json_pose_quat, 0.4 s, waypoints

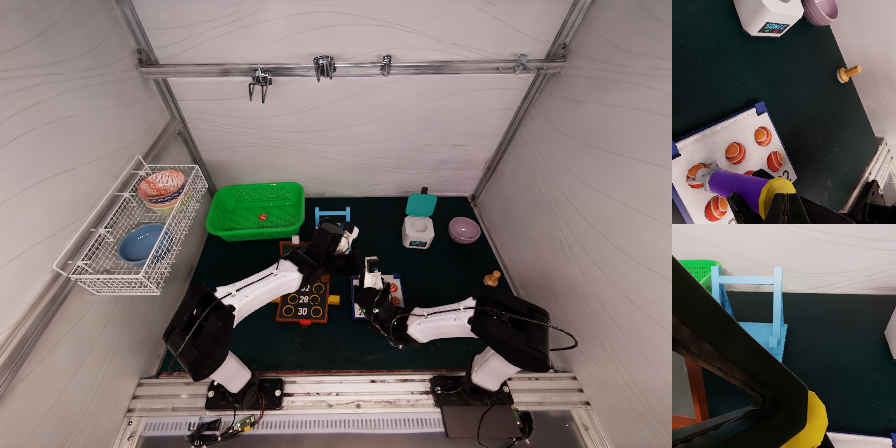R 297 -35 144, 96 10 -25, 10 -100 -2, 21. L 298 -26 189, 31 -75 -58, -42 -66 63, 0. Camera -129 57 874, 65 0 -76, -1 -100 -1
{"right": {"position": [0.297, -0.035, 0.144], "rotation": [0.036, -0.789, -0.032, -0.613], "gripper": 0.021}, "left": {"position": [0.298, -0.026, 0.189], "rotation": [0.393, 0.879, -0.131, 0.236], "gripper": 0.000}}

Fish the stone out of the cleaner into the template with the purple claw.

{"right": {"position": [0.297, -0.034, 0.141], "rotation": [0.033, -0.791, -0.037, -0.609], "gripper": 0.000}, "left": {"position": [0.299, -0.029, 0.191], "rotation": [0.396, 0.876, -0.132, 0.243]}}
